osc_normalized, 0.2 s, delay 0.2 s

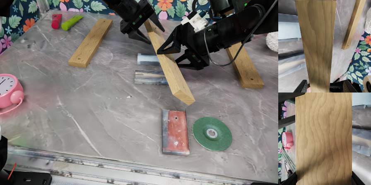R 311 -43 120, 28 70 -66, 12 -70 -70, 62. L 400 -3 135, 4 -71 -70, 15 -69 71, 51. Camera -104 28 419, 69 1 -73, 4 -100 2

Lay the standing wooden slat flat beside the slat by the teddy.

[0.028, -0.086, -0.041, -0.094, 0.027, -0.026, 0.56, 0.014, 0.209, 0.088, 0.119, -0.065, -0.001, -1.00]
